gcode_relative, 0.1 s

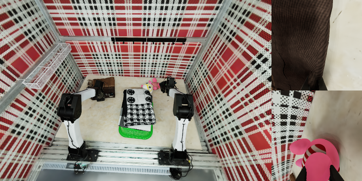R 607 -277 72, 77 25 -59, -50 -35 -79, 28. L 474 278 30, 41 9 -91, -89 -18 -42, 9. Camera -90 -62 862, 62 3 -79, 4 -100 0

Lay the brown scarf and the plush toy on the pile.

T1 G91 G1 X0.0 Y0.0 Z0.0 A0.0 B0.0 C0.0 S0.0
T2 G91 G1 X4.4 Y1.1 Z10.0 A0.6 B-0.7 C-0.4 S0.0
